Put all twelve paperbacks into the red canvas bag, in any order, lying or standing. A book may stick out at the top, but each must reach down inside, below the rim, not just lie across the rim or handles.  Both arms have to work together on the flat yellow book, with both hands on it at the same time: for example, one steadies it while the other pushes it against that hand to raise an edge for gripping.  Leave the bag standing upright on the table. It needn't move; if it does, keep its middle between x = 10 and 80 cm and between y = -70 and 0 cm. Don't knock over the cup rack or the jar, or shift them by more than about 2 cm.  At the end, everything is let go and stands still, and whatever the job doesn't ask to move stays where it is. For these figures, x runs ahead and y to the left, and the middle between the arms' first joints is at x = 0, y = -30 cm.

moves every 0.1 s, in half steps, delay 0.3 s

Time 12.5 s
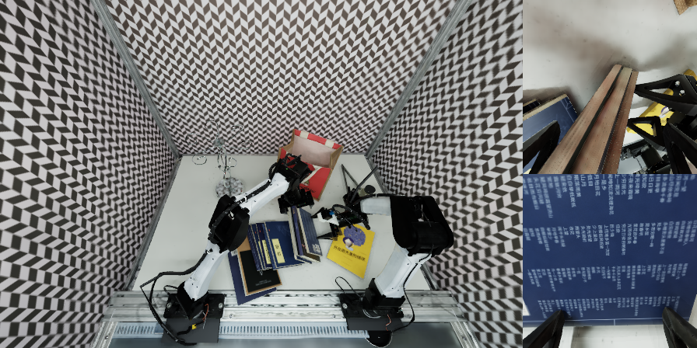C551 R555694331415553495492497600087 L538679345537592492592464511084

R575474499496496476500 L493500500500498504460
R573468502499496471500 L481504500498496508460
R564462501502496466500 L481504500498498508460
R561456504507498462500 L481504500498498508460
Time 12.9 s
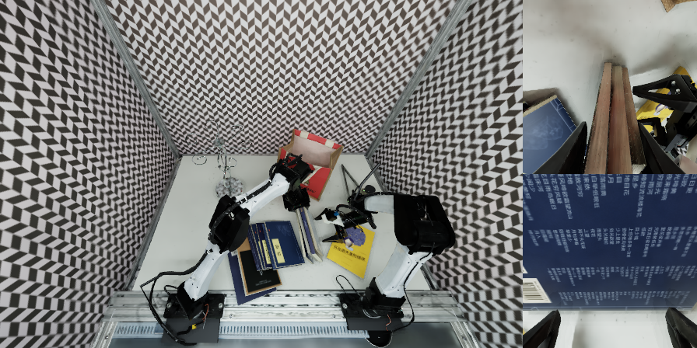C551 R561693328417555491490501599092 L541678345541591492591460510042

R543462502506498471500 L483504497498498508490
R529472501503500483500 L483504494495498509490
R516452470500500493500 L487476487494494506490
R508420444501502498500 L491448480495492501490
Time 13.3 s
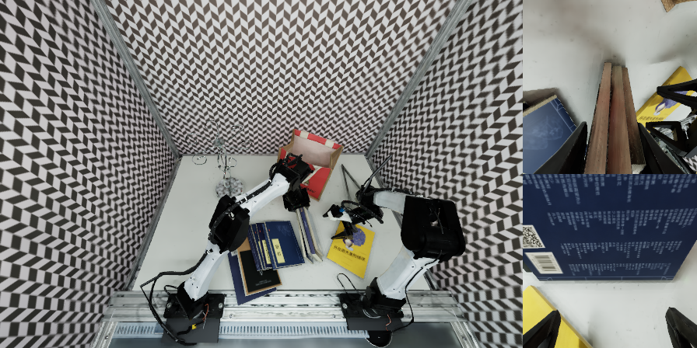C551 R568688329425566491489501599092 L541678345541591492591460510042

R500378414511502502500 L502404478496486488490
R492354393513502505500 L516360477500480472490
R479348387519504511500 L514316469503474455490
R467350387520504517500 L512280461507470441490
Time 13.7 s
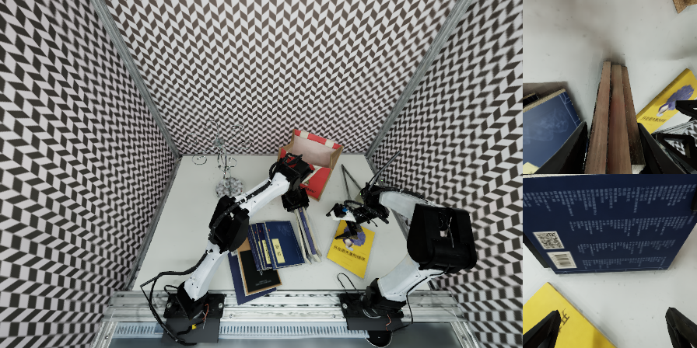C551 R569680326427568493489499599092 L538678344536593492593465515042

R452356397529504522500 L499280460511468432490
R442358407537506527500 L489300463513470428467
R429366427548502533500 L479334464508474428467
R419372444555498540500 L470358473508476428467
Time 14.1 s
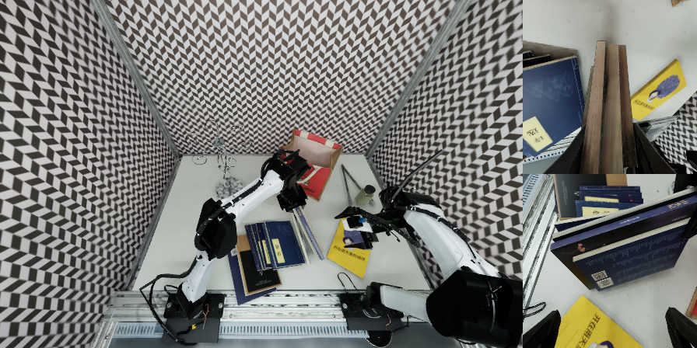C551 R566657310426567505490481598092 L533662338540591495589462527034

R421390460556494543500 L462370482511476427490
R428404473554494546500 L456372483516478426490
R440418492551498547500 L452370483521480422490
R448416506555502549500 L449368481525484419490
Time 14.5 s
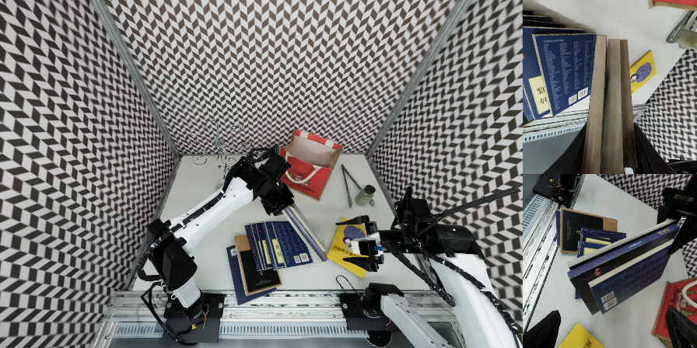C551 R555637296417552520492452588092 L520646329554584505575449542034

R456410515559508554500 L449372484529486420490
R460402520564512560500 L450378486531488421490
R465398519564514564500 L464388495534492432490
R469392516564516571500 L475396499536496440490
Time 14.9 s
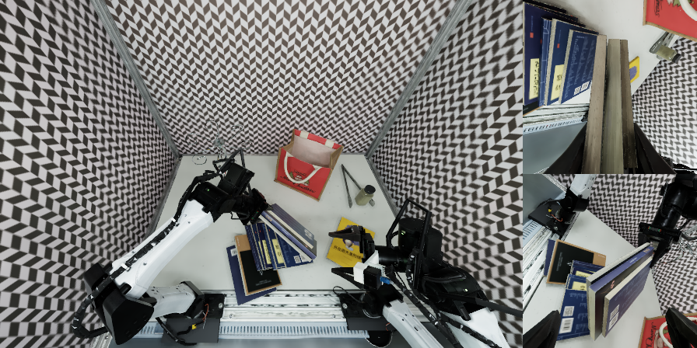C551 R544632288406529520495433574092 L501641324565574518556438554034

R481398516554518565500 L506400506534508451490
R492404514546520560500 L529404510533514457490
R483410529534520548500 L541406513533520461490
R464420544525520536500 L543408514532520463490
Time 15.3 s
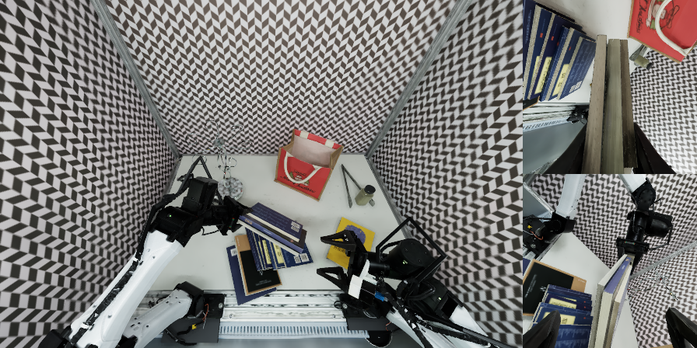C551 R535629285401503516507419558092 L487638320571563532537429560034

R451436555515518525500 L542410516533518464490
R451448559512518519500 L539412516533516464490
R467444548514516520500 L536414517534516467490
R477434538515514521500 L533422515532514470490
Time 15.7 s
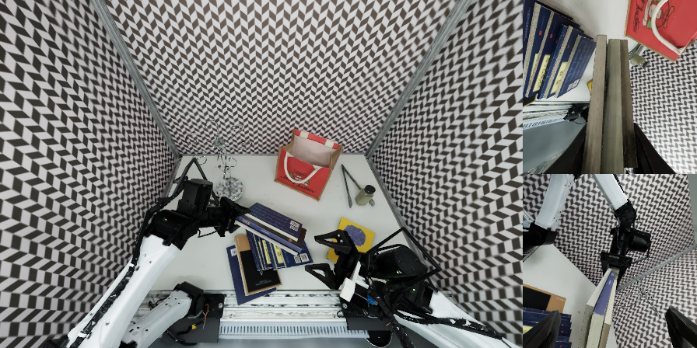C551 R527626287402489515517416551092 L486637320573561532534427560034

R493424526519514523500 L527432514529514475490
R505418519521514524500 L522444513526510480490
R511422516519514523500 L518456513521508485490
R513426517517514522500 L512464514518504490490
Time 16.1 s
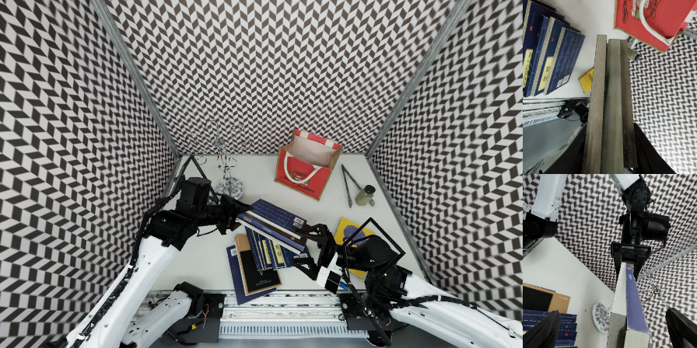C551 R519631292402494517514417555092 L489633320578553532530422555034

R513428517517512522500 L508474514515502495490
R513428517517512522500 L503482514511500497490
R511438513515510518500 L503488511508498498490
R509460508511508513500 L502492508507498500490
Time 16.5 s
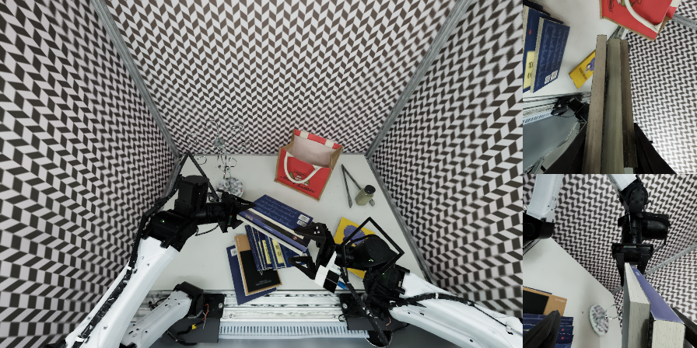C551 R518629292402492517516417553092 L491628320583546532527418550034

R506482506506506506500 L501496505
R502496504
R501504503 L496502502
R499504502 L496504502
